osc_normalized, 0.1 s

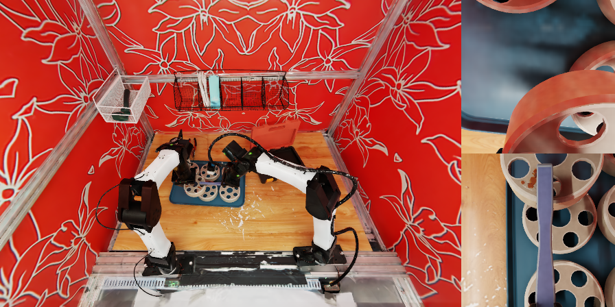R 285 70 143, 6 52 -85, 99 -15 -2, 12. L 313 240 99, 0 0 -100, 2 -100 0, 41. Camera -143 45 865, 64 -2 -77, -5 -100 -2

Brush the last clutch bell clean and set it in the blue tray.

[0.013, -0.005, -0.027, -0.004, -0.001, 0.004, 1.00, -0.002, 0.003, 0.000, 0.000, 0.000, 0.095, 0.55]
